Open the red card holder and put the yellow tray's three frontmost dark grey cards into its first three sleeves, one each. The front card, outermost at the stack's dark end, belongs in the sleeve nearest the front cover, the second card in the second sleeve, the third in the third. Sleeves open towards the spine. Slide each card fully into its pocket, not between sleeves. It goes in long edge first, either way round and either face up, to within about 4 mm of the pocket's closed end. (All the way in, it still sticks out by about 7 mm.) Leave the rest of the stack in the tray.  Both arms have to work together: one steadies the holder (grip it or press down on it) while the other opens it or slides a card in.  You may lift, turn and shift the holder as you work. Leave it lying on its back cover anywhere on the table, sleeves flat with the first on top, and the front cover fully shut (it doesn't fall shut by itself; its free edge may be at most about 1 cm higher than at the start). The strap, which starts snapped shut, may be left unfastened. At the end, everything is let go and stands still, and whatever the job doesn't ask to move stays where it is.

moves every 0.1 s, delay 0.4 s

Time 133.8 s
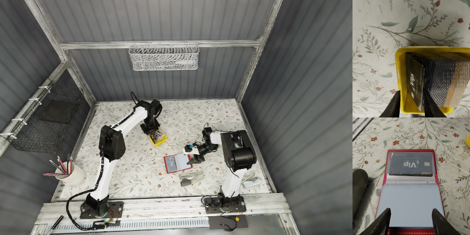C551 R512718346422560482477499597054 L459708384497600501586502551032

R506510499500500495500
R506510499500500495500 L499502500
R506510499500500495500 L499504500
R506510499500500495500 L499504500
R506510499500500495500 L499504499
R506510499500500495500 L498504497
R506510499500500495500 L498504497
R506510499500500495500 L498504497
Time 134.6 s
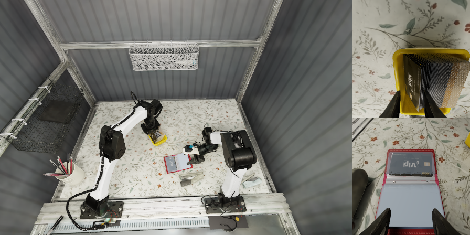C551 R512718346422560482477499597054 L459708385498600503586501551032

R506510499500500495500 L498504497
R506510499500500495500 L498504497
R506510499500500495500 L498504497
R506510499500500495500 L499503497
R506510499500500495500
R506510499500500495500
R506510499500500495500
R506510499500500495500
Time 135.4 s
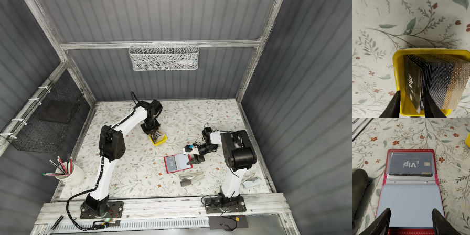C551 R512718346422560482477499597054 L459709384497600502586502551032

R506510499500500495500 L500500500500500500481
R506510499500500495500 L500500500500500500481
R506510499500500495500 L500500500500500500490
R506510499500500495500
R506510499500500495500
R506510499500500495500
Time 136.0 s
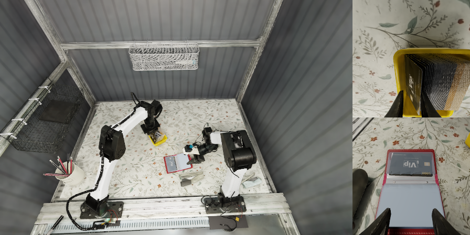C551 R512718346422560482477499597054 L459710384497600502586502551013

R506510499500500495500
R506510499500500495500
R506510499500500495500
R506510499500500495500
R506510499500500495500
R506510499500500495500
R506510499500500495500 L496497498
R506510499500500495500 L491494496
R506510499500500495500 L489494495
R506510499500500495500 L490495496
R506510499500500495500 L493499499
R506510499500500495500 L495502501
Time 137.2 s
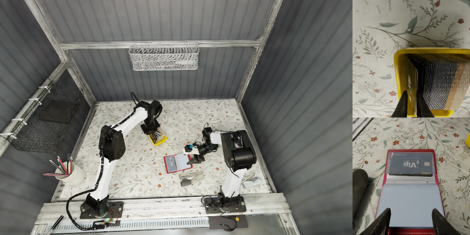C551 R512718346422560482477499597054 L458709383497600501586502551013

R506510499500500495500 L496504503500499500495
R506510499500500495500 L496504503500499500495
R506510499500500495500 L495504502
R506510499500500495500 L495502502
R506510499500500495500 L496501502
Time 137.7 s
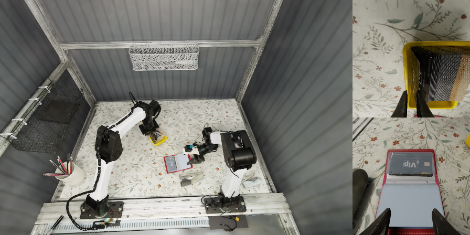C551 R512718346422560482477499597054 L457707382497600502587501550009

R506510499500500495500 L498500502
R506510499500500495500 L500500501500500500493
R506510499500500495500 L501500500500500500493
R506510499500500495500
R506510499500500495500
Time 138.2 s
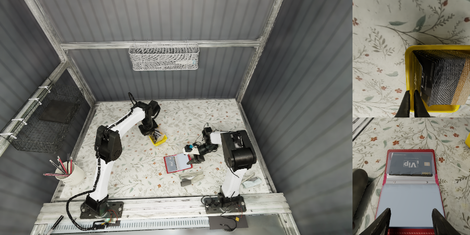C551 R512718346422560482477499597054 L456708382497600502586502551004

R506510499500500495500
R506510499500500495500
R506510499500500495500
R506510499500500495500 L501496500
R506510499500500495500 L501492500
R506510499500500495500 L500474500
R506510499500500495500 L500458499
R506510499500500495500 L503457491502502493500
R506510499500500495500 L505470479501504488500
R506510499500500495500 L510490464500506483500
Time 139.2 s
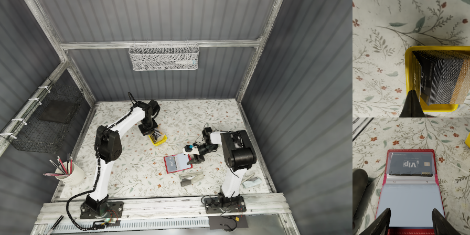C551 R512718346422560482477499597054 L457703383498600504586499551000

R506510499500500495500 L520492466505506477500
R506510499500500495500 L529494471510507472500
R506510499500500495500 L535496476512507470500
R506510499500500495500 L540499479513508469500
R506510499500500495500 L542501479513508469500
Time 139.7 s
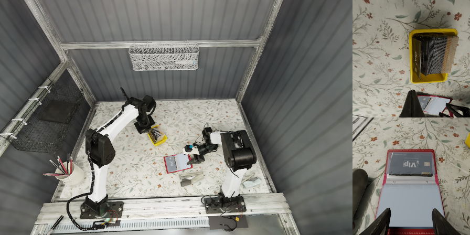C551 R512718346422560482477499597054 L456693372511599507586487548000

R506510499500500495500 L542501479513508468500
R506510499500500495500 L542499480513508468500
R506510499500500495500 L542498481514507467500
R506510499500500495500 L543497481514507467500
R506510499500500495500 L542497480514508466500
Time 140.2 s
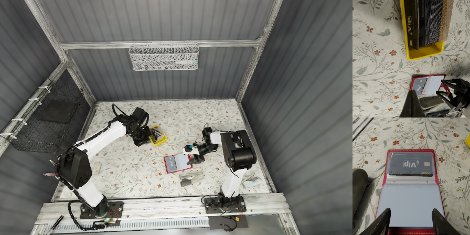C551 R512718346422560482477499597054 L463696357540590516582457539000

R506510499500500495500 L542495481515508466500
R506510499500500495500 L542494483515508465500
R506510499500500495500 L542493483516508465500
R506510499500500495500 L540494489515508466500
R506510499500500495500 L537494494515507469500
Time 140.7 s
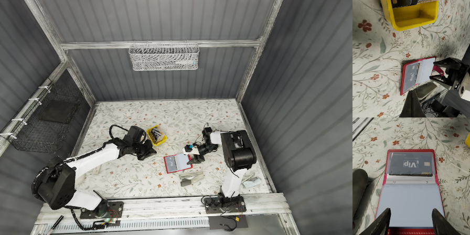C551 R512718346422560482477499597054 L471704345565572522567431528000

R506510499500500495500 L533494499513506473500
R506510499500500495500 L526486500511505479500
R506510499500500495500 L520477502510505483500
R506510499500500495500 L516481503509504487500
R506510499500500495500 L513494500506504491500
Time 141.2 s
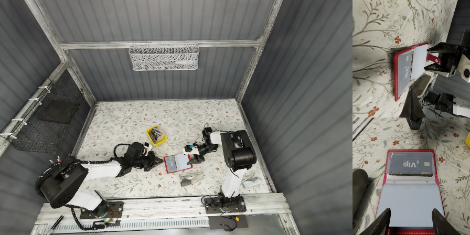C551 R512718346422560482477499597054 L479712339581553525549415519000

R506510499500500495500 L511504498503504493500
R506510499500500495500 L510507496502504495500
R506510499500500495500 L509504496503504495500
R506510499500500495500 L509501496503504495500
R506510499500500495500 L510501497503504495500
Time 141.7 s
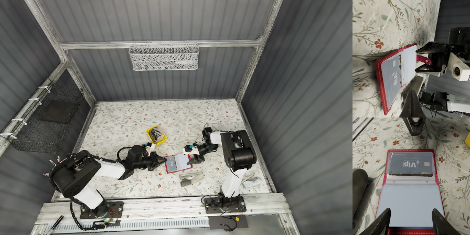C551 R512718346422560482477499597054 L484711341586543528541410513000

R506510499500500495500 L511502497503504495500
R506510499500500495500 L511501497503503495500
R506510499500500495500 L509497498503503495500
R506510499500500495500 L508493500503503495500
R506510499500500495500 L507493500503502495500
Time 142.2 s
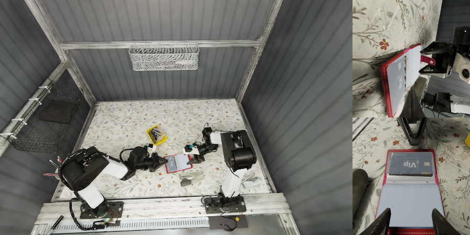C551 R512718346422560482477499597054 L485714341587542527541409512000

R506510499500500495500 L506494500503502496500
R506510499500500495500 L506494500503502496500
R506510499500500495500 L506495500503502496500
R506510499500500495500 L505495499502502497500
R506510499500500495500 L504495499501502497500
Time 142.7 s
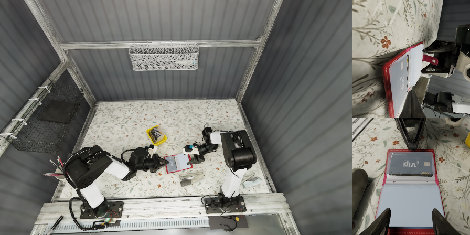C551 R512718346422560482477499597054 L486715340587541526540409512000

R506510499500500495500 L503495499
R506510499500500495500 L502497500
R506510499500500495500
R506510499500500495500
R506510499500500495500
